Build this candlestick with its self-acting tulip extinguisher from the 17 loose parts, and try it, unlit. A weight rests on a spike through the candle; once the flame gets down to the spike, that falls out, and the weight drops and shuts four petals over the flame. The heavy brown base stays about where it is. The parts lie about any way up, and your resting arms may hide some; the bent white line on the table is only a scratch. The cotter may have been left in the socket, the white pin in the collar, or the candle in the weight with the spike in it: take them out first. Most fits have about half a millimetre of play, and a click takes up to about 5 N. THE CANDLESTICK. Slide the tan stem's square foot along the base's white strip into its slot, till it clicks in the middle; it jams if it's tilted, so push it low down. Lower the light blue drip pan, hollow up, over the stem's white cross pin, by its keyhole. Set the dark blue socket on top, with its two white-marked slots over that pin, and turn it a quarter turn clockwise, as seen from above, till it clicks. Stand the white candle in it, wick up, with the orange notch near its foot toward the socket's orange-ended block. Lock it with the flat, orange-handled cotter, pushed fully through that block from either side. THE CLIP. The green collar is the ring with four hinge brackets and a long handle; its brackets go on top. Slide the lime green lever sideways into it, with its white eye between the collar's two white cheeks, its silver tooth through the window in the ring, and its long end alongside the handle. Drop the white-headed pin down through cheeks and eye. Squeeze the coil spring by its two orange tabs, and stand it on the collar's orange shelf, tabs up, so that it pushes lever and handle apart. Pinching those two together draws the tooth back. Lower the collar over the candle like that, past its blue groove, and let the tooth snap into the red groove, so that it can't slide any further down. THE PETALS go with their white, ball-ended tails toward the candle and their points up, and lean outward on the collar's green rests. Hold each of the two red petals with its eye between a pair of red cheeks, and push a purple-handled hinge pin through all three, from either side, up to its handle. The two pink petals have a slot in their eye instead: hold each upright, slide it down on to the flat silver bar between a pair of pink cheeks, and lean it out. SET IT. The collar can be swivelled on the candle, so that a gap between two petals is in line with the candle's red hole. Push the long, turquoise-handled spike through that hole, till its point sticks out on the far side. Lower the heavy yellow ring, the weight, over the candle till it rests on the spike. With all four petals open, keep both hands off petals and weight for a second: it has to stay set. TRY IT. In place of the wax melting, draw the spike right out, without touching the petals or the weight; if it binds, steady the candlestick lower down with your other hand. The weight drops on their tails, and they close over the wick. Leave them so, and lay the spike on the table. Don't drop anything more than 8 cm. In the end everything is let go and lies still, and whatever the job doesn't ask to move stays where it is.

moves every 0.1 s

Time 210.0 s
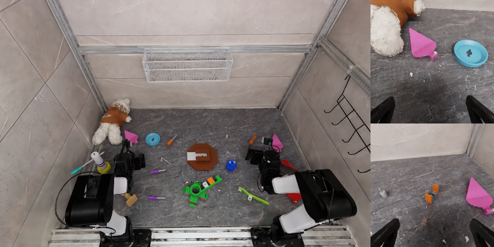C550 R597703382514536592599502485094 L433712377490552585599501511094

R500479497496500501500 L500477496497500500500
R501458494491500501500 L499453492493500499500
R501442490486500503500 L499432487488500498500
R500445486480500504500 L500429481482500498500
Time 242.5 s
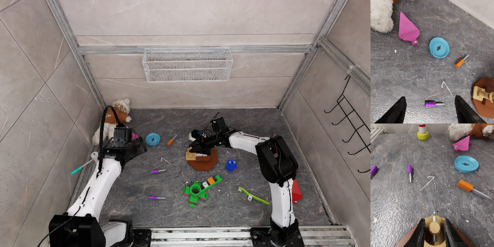C550 R507704381413550497498502600026 L446683370504577564590470531064

R514489500 L516509503500516504495
R527486497500500499506 L521512505499520506492
R538483492500500497506 L522514506499522506495
R535481488 L518512507499518505500
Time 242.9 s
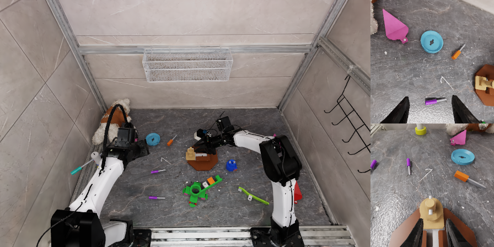C550 R516704382414552498500503600031 L452686371511579561596476514055

R536480484501498497511 L516510507500517504494
R536485481501498496511 L516509508501517504494
R540491478500498494506 L517509508501517504500
R543493477499498494511 L518509508501518504494
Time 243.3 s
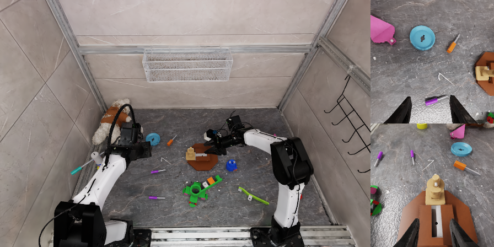C550 R528702379417555499500502600043 L456689371517580557598480498048

R544493478500498493511 L519508508501518504494
R543493477500497493506 L518507509501518504500
R544494476500497492511 L518506510502518503494
R544495476500497492510 L518504511502518503494
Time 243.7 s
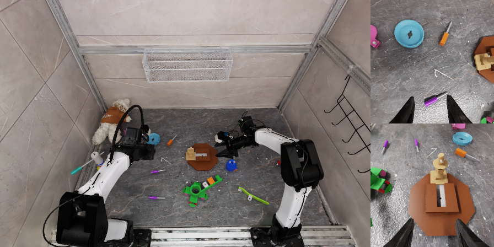C550 R542702376419559500500501600058 L461694371523583551597484482040

R544497475499498491506 L519501512503518503500
R545498474499498491511 L519500513503518503494
R545499473499497490511 L519501512503519503494
R544499473499497490506 L519503511502518503500
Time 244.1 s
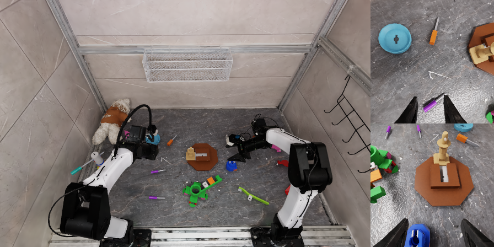C550 R556702373423564501501500600070 L466696373528584547593488465033

R539509474498497491500 L520505510502520503495
R535518474498497491500 L522506509501521504495
R526519476497497493500 L518504508501518503500
R510521481498496494500 L520505508500519503494
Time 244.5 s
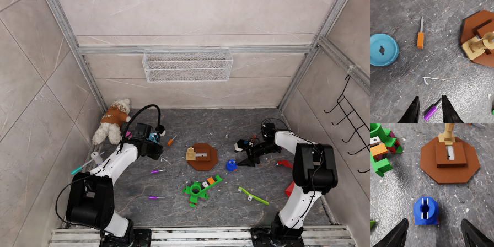C550 R566707369427568501501499600070 L471698375533585542585493448028

R497523486498497496500 L521508507500521504494
R494519489497497497500 L524511507499524505491
R495512492497498497500 L525513505498526506494
R497506494497499497500 L525513504498526506492
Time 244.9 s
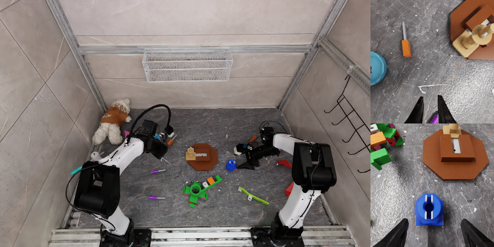C550 R566712368428569500499499600070 L478702378536587534572497430017

R499502494497499498500 L525513503498526506494
R498502492496499498500 L524514502497526505493
R498502491496499498500 L524515502497527505500
R498502492496499498500 L523516501497527506500
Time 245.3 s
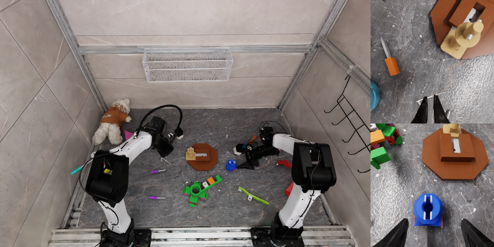C550 R566712368428570500499498600070 L485705380537590524552501414008

R499501492496500498500 L523516500497527506500
R500501494497500499500 L524516499496526506493
R501500496 L523517499496526506493
R500499498 L522517498495526506500
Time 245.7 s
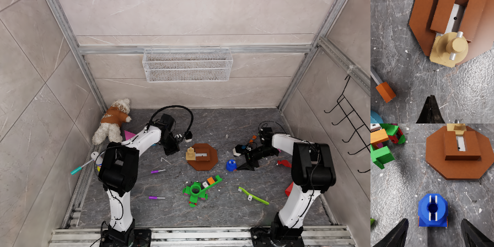C550 R566713366429571498498501600070 L493709382536592514527504404000

L520518497495525506500
L513515495495518505500
L506517494495513504500
L502517493495508503500
